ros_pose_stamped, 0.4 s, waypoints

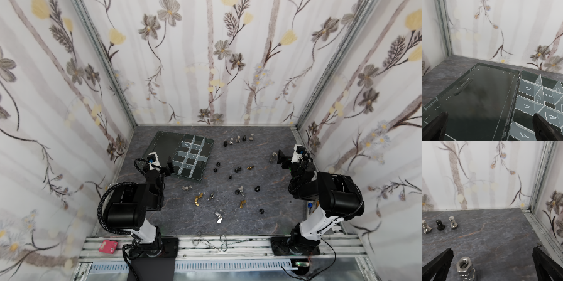R 418 -360 143, 99 -4 -12, -4 -100 -2, 90. L 377 323 132, 98 10 -16, 12 -98 12, 93. Camera -125 80 907, 63 -2 -77, -1 -100 2
right_pose: {position: {x: 0.4183, y: -0.3605, z: 0.1434}, orientation: {x: 0.749, y: -0.021, z: 0.662, w: 0.009}}
right_gripper: {position: 0.0900}
left_pose: {position: {x: 0.3767, y: 0.3226, z: 0.1322}, orientation: {x: 0.757, y: 0.086, z: 0.647, w: 0.008}}
left_gripper: {position: 0.0934}

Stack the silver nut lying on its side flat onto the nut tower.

right_pose: {position: {x: 0.4153, y: -0.3598, z: 0.1436}, orientation: {x: 0.752, y: -0.015, z: 0.659, w: 0.010}}
right_gripper: {position: 0.0899}
left_pose: {position: {x: 0.3768, y: 0.3228, z: 0.1324}, orientation: {x: 0.757, y: 0.086, z: 0.647, w: 0.008}}
